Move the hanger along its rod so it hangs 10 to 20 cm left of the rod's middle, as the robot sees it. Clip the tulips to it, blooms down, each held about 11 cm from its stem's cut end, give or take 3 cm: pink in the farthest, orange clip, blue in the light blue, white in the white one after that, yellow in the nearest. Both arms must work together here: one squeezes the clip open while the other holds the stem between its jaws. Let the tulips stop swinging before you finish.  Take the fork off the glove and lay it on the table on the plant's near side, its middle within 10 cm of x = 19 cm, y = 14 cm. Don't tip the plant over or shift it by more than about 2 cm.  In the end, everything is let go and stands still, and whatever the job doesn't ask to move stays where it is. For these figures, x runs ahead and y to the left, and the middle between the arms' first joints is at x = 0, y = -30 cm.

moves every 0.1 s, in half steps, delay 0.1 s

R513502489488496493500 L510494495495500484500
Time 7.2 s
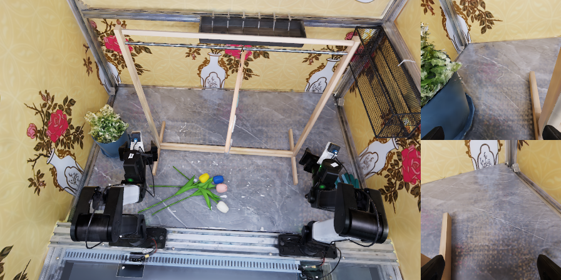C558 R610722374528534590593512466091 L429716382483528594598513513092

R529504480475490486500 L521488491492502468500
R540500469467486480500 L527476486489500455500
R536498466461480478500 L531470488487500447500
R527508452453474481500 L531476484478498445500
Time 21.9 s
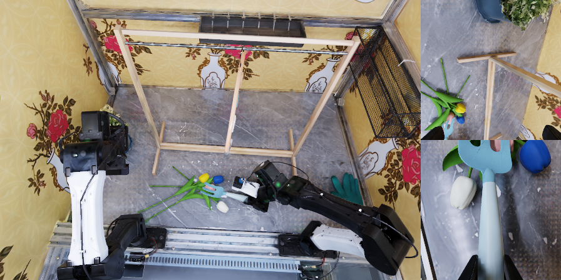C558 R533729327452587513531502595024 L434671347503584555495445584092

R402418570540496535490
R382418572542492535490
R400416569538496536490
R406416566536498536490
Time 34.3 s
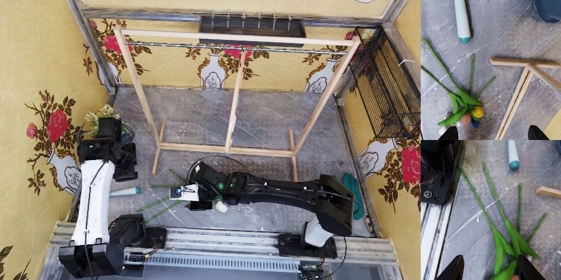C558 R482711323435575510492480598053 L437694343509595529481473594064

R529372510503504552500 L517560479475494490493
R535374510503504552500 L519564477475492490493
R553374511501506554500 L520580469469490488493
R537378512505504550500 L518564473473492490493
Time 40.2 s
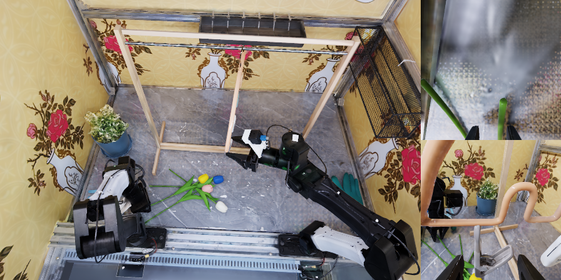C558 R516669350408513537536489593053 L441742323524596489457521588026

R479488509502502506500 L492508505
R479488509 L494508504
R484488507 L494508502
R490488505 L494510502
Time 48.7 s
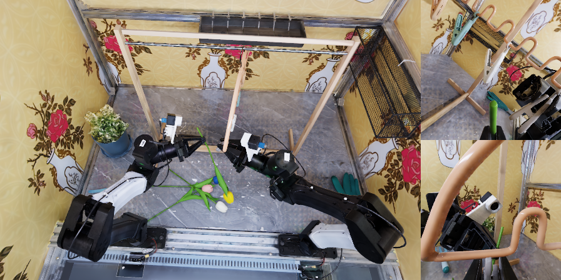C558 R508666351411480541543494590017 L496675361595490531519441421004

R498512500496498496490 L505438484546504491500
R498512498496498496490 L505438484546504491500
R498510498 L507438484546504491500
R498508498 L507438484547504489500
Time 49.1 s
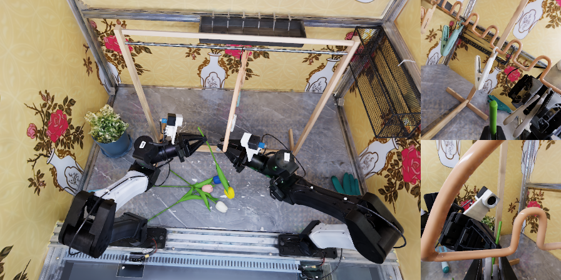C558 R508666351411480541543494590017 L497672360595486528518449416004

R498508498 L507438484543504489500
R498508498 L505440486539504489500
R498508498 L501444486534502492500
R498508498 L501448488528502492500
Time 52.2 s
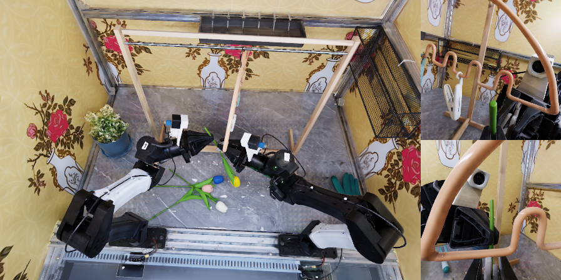C558 R508666351411480541543494590017 L503663355596478519514476404004

R498508498 L498496500
R498508498 L498494500
R498508498 L500494500
R498508498
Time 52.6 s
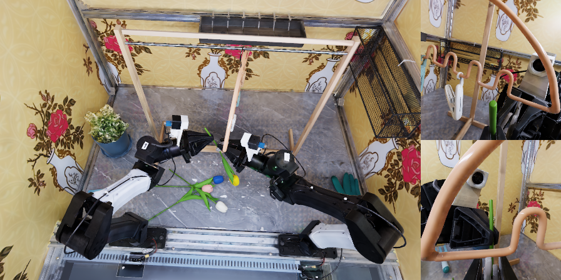C558 R508666351411480541543494590017 L502663355596479520515477404004

R498508498
R498508500
R498508498
R498508498
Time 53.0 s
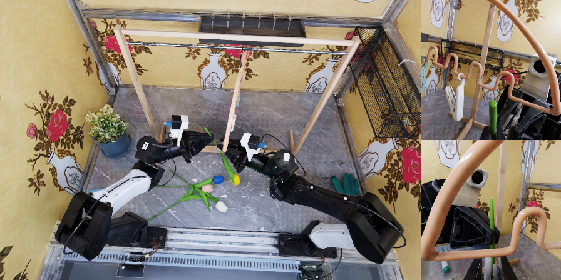C558 R508666351411480541543494590017 L503662355595478521516478404004

R498508498
R498508498
R500508504498498498537
R503506508498498498537
R505500514500500500528
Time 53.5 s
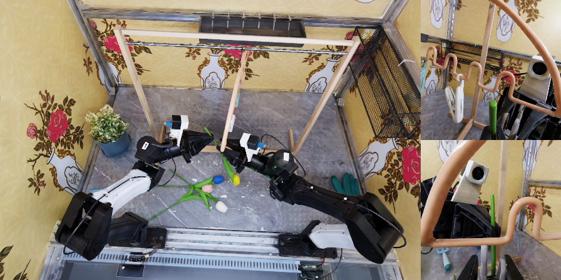C558 R507670351409485540541496591039 L503662355595479521516478404004

R515456519513506511500 L496500504
R520424523521512521500 L496498502
R522414525526514524500 L498498502
R522410529528516524500
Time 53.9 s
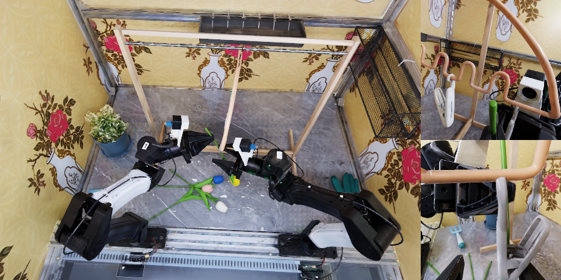C558 R506678349406496534534502594053 L503663355596479521516477404004

R524410529528518524500
R524408531530520524500
R520408525528516524500
R515410517528514524500
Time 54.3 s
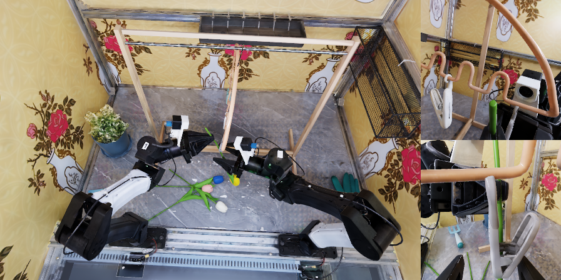C558 R507678351407496536536502593053 L503663355596479521516477404004

R512420507525510522500
R510440499521506517500
R508456495517502513500
R504470496512500507500
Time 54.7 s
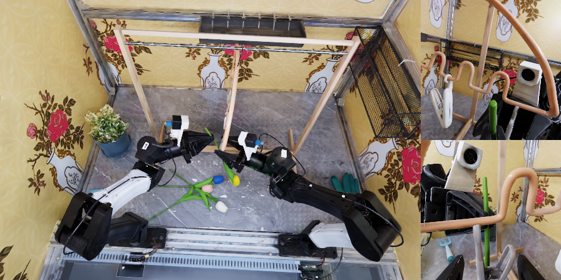C558 R508670353409486540541498591053 L503663355596479521516477404004

R502484496506500504500
R500492498
hold
hold
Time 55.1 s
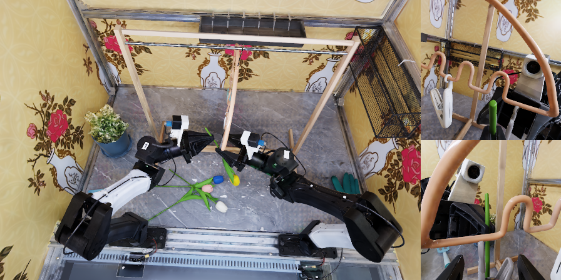C558 R508667353410482540541496591053 L503662355595479521516477404004

R498506500
R498506500
R498506500
R498506500
R498506500
R498506500
R498506500
R528512492495500492500 L500500500500502500514
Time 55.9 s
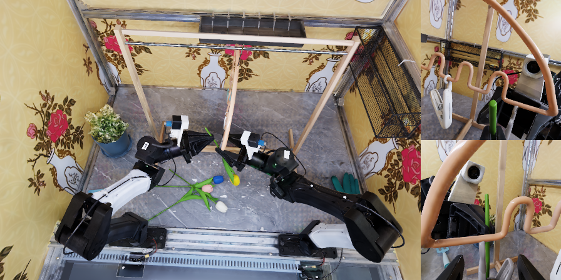C558 R508667353410482540541495591053 L503662355595478521516478404004

R555516486493500484500 L500502500500502500507
R575520479491500481500
R578536491486498475500 L500512502494502500512
R569560512478494467500 L500514502494502502515
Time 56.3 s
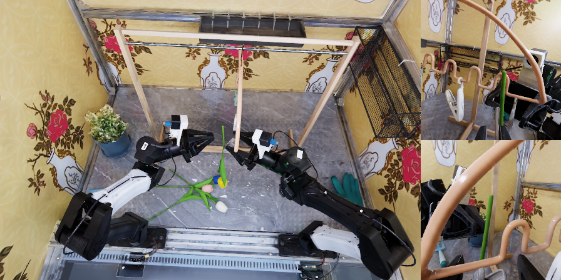C558 R518662352411483543545492589053 L503661354595477520515480403014

R556570522474494468500 L500514502494500502509
R540552535472488472500 L482518497492500503500
R529524542475484478500 L462524494490500503500
R528508558477484481500 L447530489490500503500
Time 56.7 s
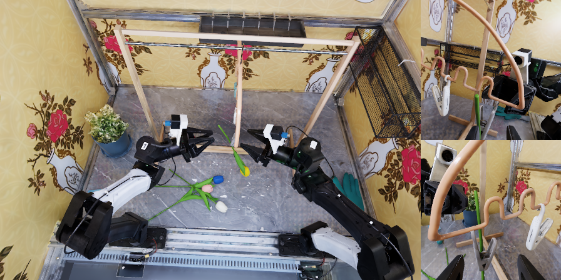C558 R529667358411499546546494588053 L501662355595477521516478404026

R514518537479486487500 L461520482494504502500
R500518536477480489500 L481520483486506503500
R489512543475476492500 L491526491478504503500
R486496565477474491500 L492538499468502504500
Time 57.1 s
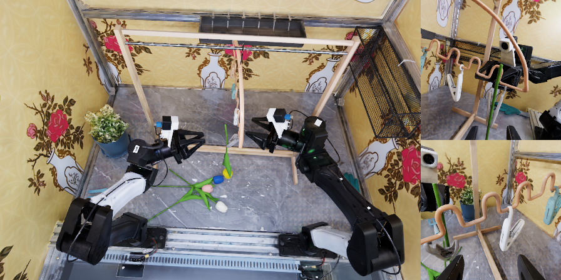C558 R532665368410508542542498591053 L495664355595479522517474405026

R493504543482480495500 L493552508456498507500
R495516510486484497500 L497560514448498507500
R497526486488488499500 L499566514442496508500
R497522488490492499500 L497568518440494508500
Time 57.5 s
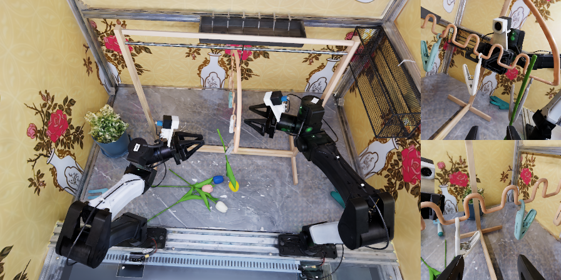C558 R531663376407512536536502593053 L495669356596486525517459411026

R499518492492494499500 L495568518439492510500
R500518494492494499500 L495568518439490510500
R500514496494496500500 L495564518441488510500
R500510498 L495558518443486510500
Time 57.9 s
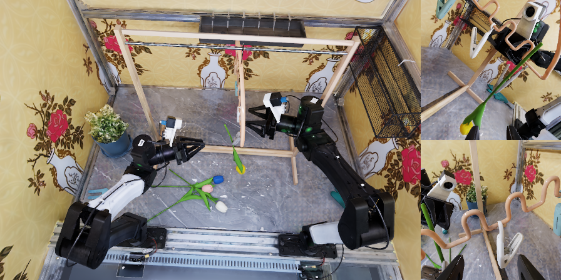C558 R531664375406513533534504594053 L495679358595498530522436427026

R500508500 L495552516445484510500
R500508502 L495548514446484509500
R500508502 L495550510446484509500
R500506502 L495550508447484511500
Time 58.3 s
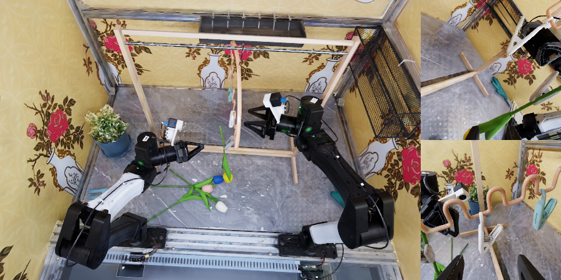C558 R531664375406513532533505594053 L493688361592513536531418452026

L494550506447484511500
L496552504447484513500
L494556502447484515500
L494560500445482518500
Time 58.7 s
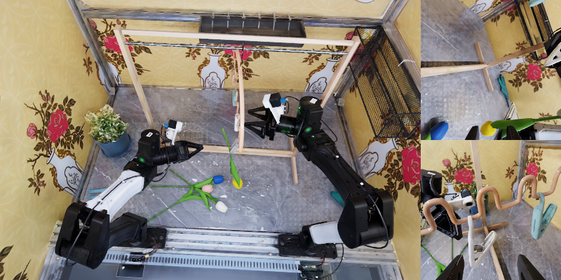C558 R531665375406514532533505594053 L492694363588527538538411476026

L490562497445480520500
L490562495447480519500
L486562493447480521500
L483562491449478523500
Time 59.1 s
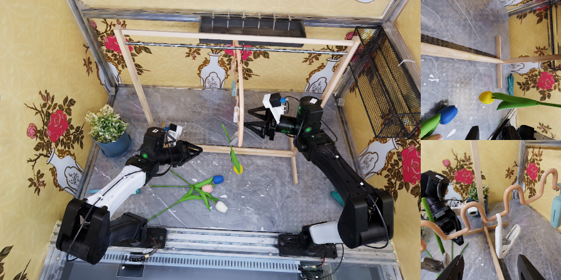C558 R531665375406513532533505594053 L491701363583542537546411499026

L481558489450478525500
L479558485452478525500
L475558486452478527500
L473560482452476529500
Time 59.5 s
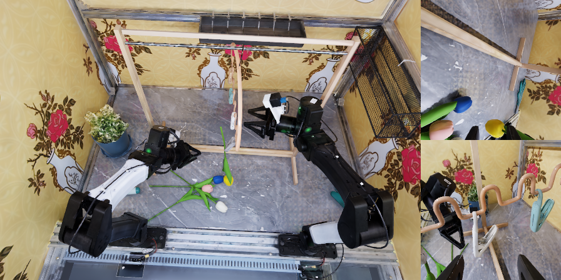C558 R531665375406513532533505594053 L489708363574558534553419524026

L471558480452476531500
L467556478454476533500
L463556478456476535500
L458554477456476537500
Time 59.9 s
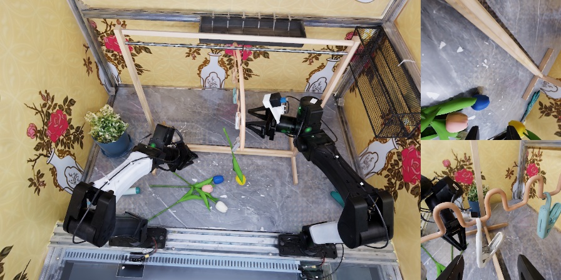C558 R531665375406513532533505594053 L485715362561574528559434546026

L454554475456476539500
L452552475459476541500
L448550475459478543500
L444548474461478545500
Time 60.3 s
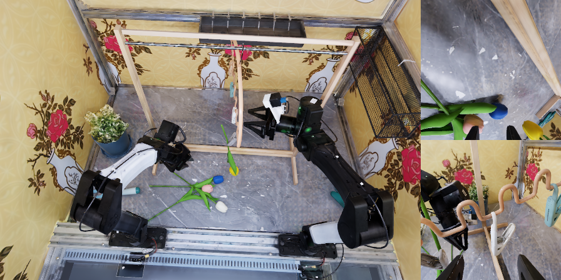C558 R531665375406513532533505594053 L480722362546587519562453563026

L444542476463480544500
L444536474467482542500
L450530475470486538500
L460522474478490527500
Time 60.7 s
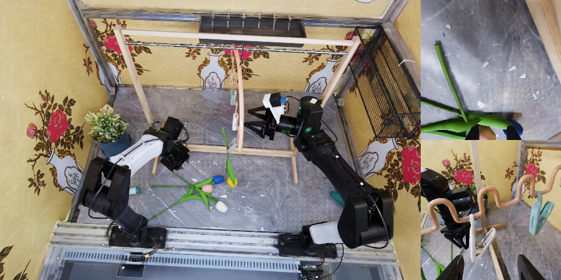C558 R531665375406513532533505594053 L474727362529595510562474574026

L464518474480492525500
L466516474481494523500
L467516478481494523500
L467516478481494523500
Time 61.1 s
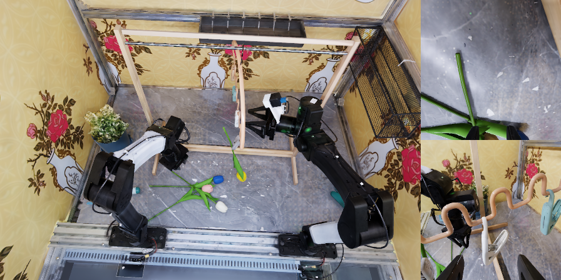C558 R531665375406513532533505594053 L471729362520598505561483578026

L467516478479494523500
L469514478481494523500
L473510478483494519500
L474508476487496517500
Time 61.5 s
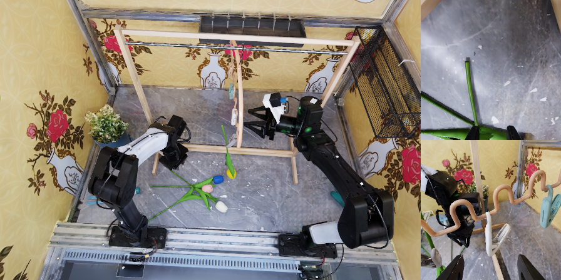C558 R531665375406513532533505594053 L469731362514599501560490579026

L478504475487498513500
L480504475489498511500
L482504475489500511500
L482506477489500511500
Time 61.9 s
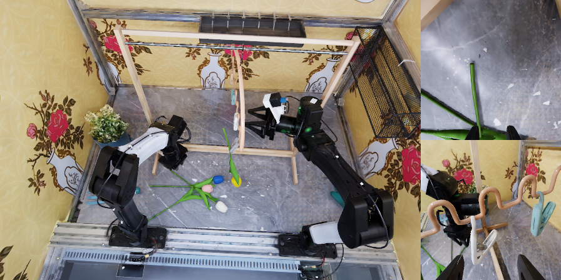C558 R531665375406513532533505594053 L468731362512599500559493580026

L485504479491500509500
L491504485492500507500
L495500490
L498500496
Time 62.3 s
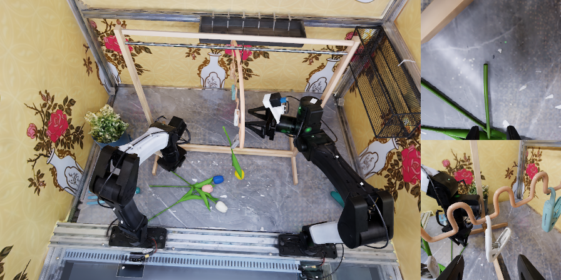C558 R531665375406513532533505594053 L466731359508600496559499581026

hold
hold
hold
hold
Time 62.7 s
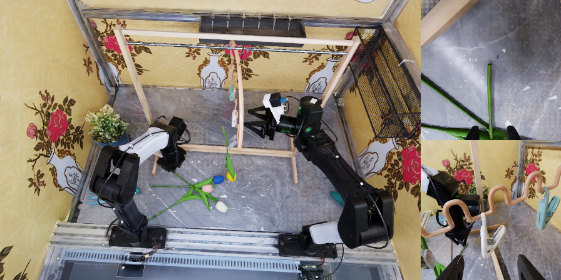C558 R531665375406513532533505594053 L466731359507600495559499581026

hold
hold
hold
hold
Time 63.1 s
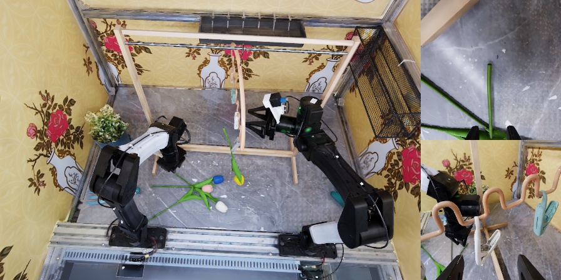C558 R531665375406513532533505594053 L466731359507600495559499581026

hold
hold
hold
hold
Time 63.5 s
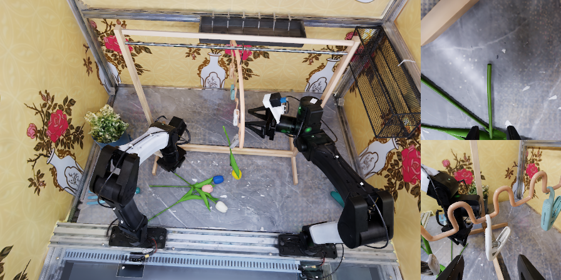C558 R531665375406513532533505594053 L466731359507600495559499581026

hold
hold
hold
hold
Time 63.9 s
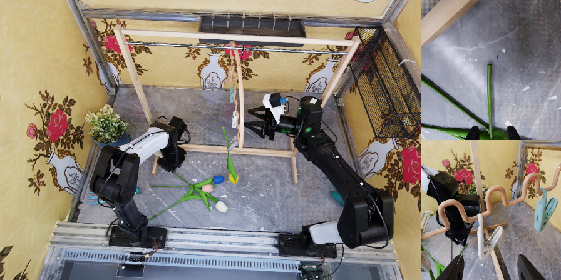C558 R531665375406513532533505594053 L466731359507600495559499581026

hold
hold
hold
hold
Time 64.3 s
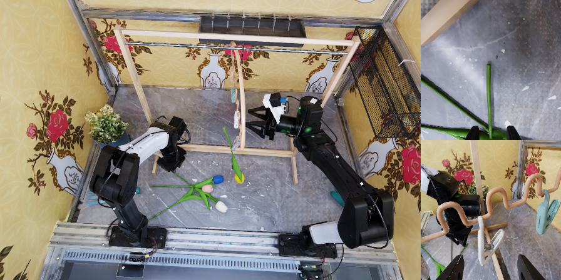C558 R531665375406513532533505594053 L466731359507600496559499581026

hold
hold
hold
hold
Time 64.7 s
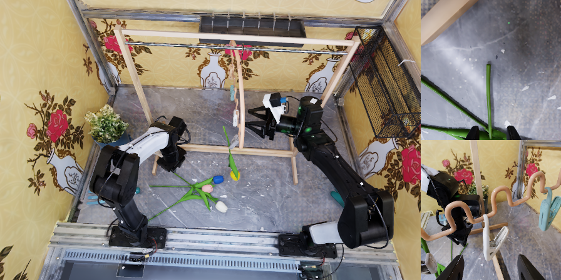C558 R531665375406513532533505594053 L466731359507600496559499581026

hold
hold
hold
hold
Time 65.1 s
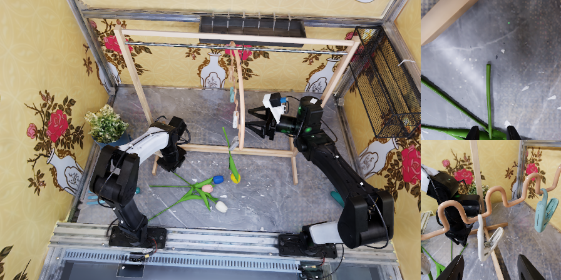C558 R531665375406513532533505594053 L466731359507600496559499581026

hold
hold
hold
hold
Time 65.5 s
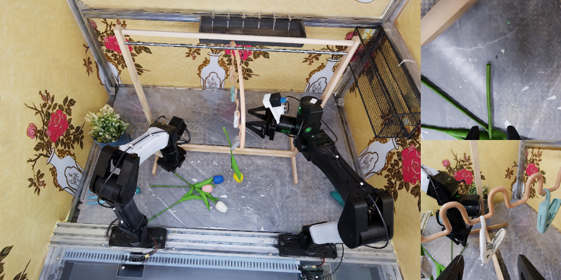C558 R531665375406513532533505594053 L466731359508600496559499581026

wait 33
R496502502500494500500 L496530498500502500500
R492504505500488500500 L492560499500504500500
R492502505500486500500 L490564495
R490492503502482500500 L490558495
R490482501506478502500 L494542502
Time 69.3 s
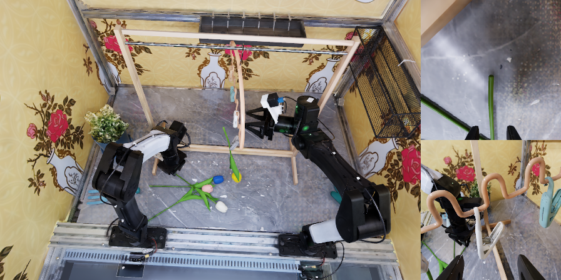C558 R530668376405515528530509595053 L466738359507600494560500580026

R488480501506474502500 L496534504
R488486501504472502500 L494532498
R488490499504472502500 L494526494
R488490497504472502500 L493522492
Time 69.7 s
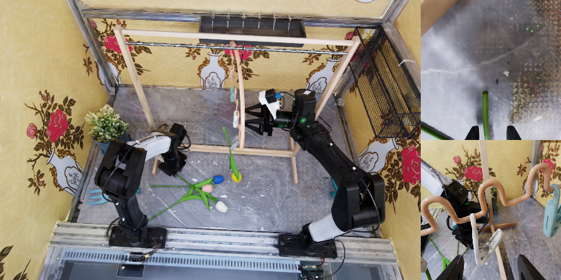C558 R528667378403514519520508598053 L466742360508600496560498580026

R486492495502472502500 L493518492
R486492497502472504500 L491516491
R478492493502476504500 L491514491498502502495
R473492490502482502500 L491512489498502502495
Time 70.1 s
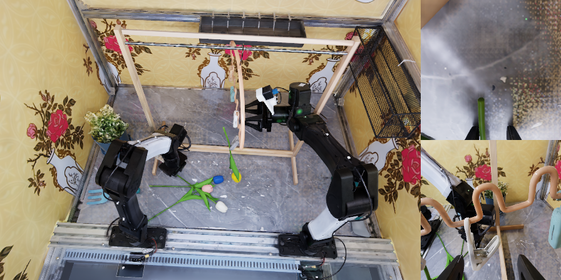C558 R526668380401514508509508599053 L466743360508600497560497580025

R473488488502486502500 L491512489498502502493
R471484488502488502500 L491512489498502502493
R473486490502490504500 L493512490498502502493
R475488492502492504500 L493512492498502502493
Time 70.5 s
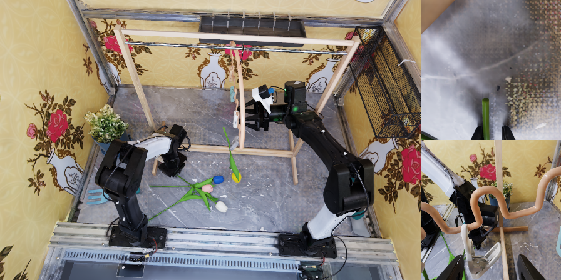C558 R523668379401514503504508600053 L466744359508600496561498579015

R474488494502494504500 L495512492498502500494
R478490495 L496512494
R484492497 L498510494
R490496499 L498510496
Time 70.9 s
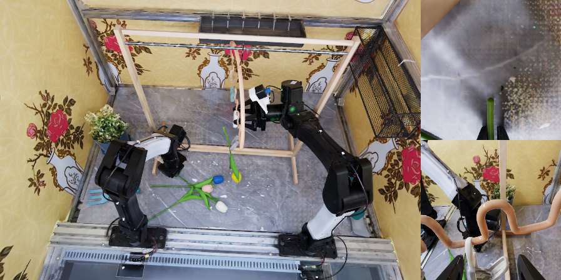C558 R521667379401513501502507600053 L465744359508600496561499579008

R492498499 L498510496
R492498499 L498510496
R492498499 L498510496500500500495
R492500499 L498510496500500500495
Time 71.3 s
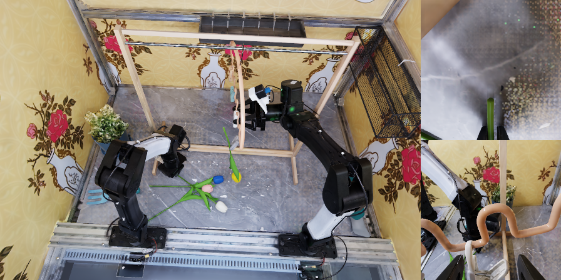C558 R520667379401513501502507600053 L465744359508600496561499579006

R496498500 L498510496
L498510496
L498510496
L498510496500500500506
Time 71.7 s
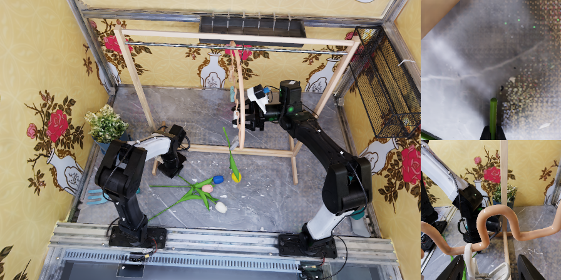C558 R520667379401512501502508600053 L465744359508600496561499579004

L498510496
L498510496
L498510494
L498510496
L498510496
L498510496
L498510494
L498510496
L498510496
L498510496
R498502496500500498472 L498480494
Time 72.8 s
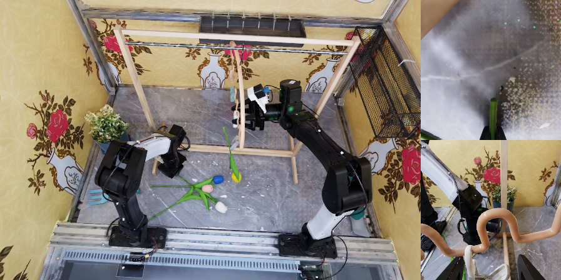C558 R520667379401512501502507600053 L465744359508600496561499579004

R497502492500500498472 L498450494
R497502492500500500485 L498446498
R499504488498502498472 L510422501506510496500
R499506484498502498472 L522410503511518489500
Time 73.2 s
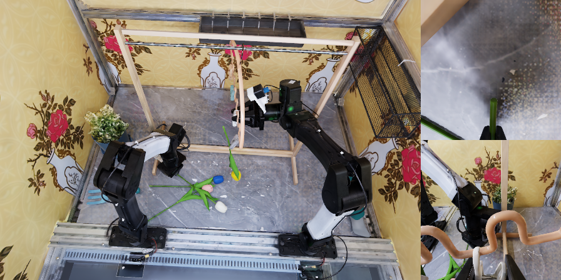C558 R519666378401512500501505600023 L465740359508600496562499579004

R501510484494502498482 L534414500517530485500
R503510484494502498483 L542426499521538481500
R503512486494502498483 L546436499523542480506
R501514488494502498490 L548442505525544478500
